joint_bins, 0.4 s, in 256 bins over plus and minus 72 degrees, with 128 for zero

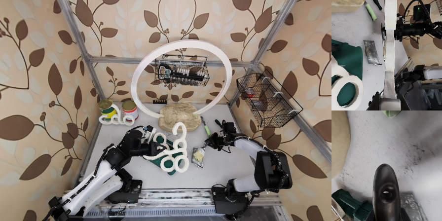R joints 5 83 43 -28 -27 50, 292 -200 75, 30 50 -82, -55 -61 -57, 25. L joints -35 33 36 -32 29 -43, 146 103 242, 35 -84 -42, -35 -53 77, 17. Camera -176 90 909, 66 1 -75, 7 -100 4

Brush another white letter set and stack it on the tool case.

128 128 128 128 128 128 39 128 128 127 129 129 128 0
